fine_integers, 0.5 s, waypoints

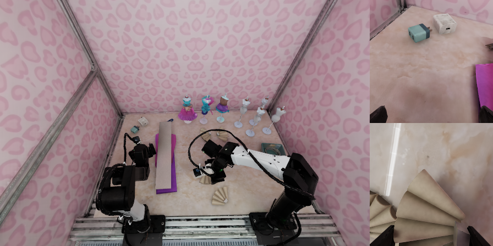R 198 -31 79, -7 23 -97, 97 23 -1, 70. L 385 358 74, 84 26 -47, 34 -94 8, 93. Camera -105 90 878, 64 1 -77, -2 -100 -2
19796,-3063,7879,-18293,-23005,-2067,7028,38529,35809,7383,-25481,-5056,-15602,9320

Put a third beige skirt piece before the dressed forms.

31232,-3918,7887,-24305,-16700,-4591,6832,38528,35811,7382,-25468,-5032,-15607,9320
